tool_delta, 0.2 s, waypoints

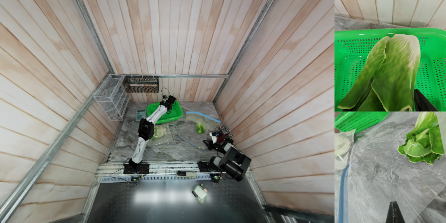R 342 836 333, -64 47 61, 76 49 43, 0. L -15 729 658, -15 73 67, 97 -1 23, 63. Camera 886, 0 77 63, 100 0 0

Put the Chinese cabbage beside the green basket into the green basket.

R489498501499495504500 L485494530506497500494
